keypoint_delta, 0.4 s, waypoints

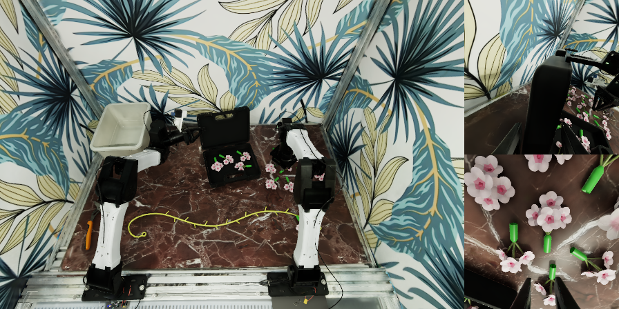R 220 818 546, 2 100 6, 72 3 -70, 25. L -131 722 683, 88 0 47, 43 -38 -82, 41. Camera 880, 1 80 60, 100 -1 0

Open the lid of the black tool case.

R504512504505501490497499495 L501505500502499498498502505
